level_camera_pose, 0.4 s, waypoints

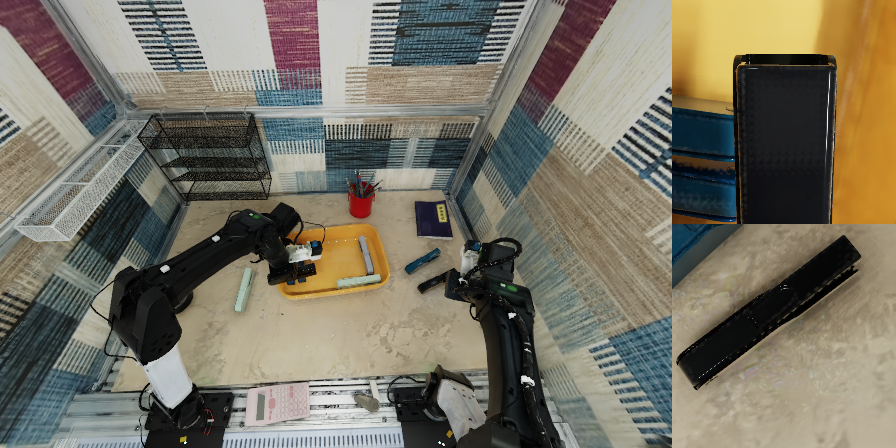R 317 643 304, 10 86 50, 97 1 -23, 32. L -140 669 360, 19 98 5, 28 -1 -96, 25. Camera 794, -1 78 63, 100 1 0
R579661326510586550597501477032 L465667340519598505528499404025

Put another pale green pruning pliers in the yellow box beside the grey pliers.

R596663318509584554599501483031 L478668335522597502515499401000
